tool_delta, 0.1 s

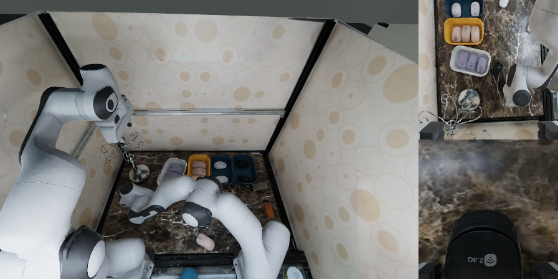R -402 1104 378, 0 100 0, -100 0 7, 77. L -345 530 500, 0 100 0, -1 0 -100, 78. Camera 1128, 2 75 66, 100 -3 0

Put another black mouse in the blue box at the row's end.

R500500504500500501501 L500500500500500500500
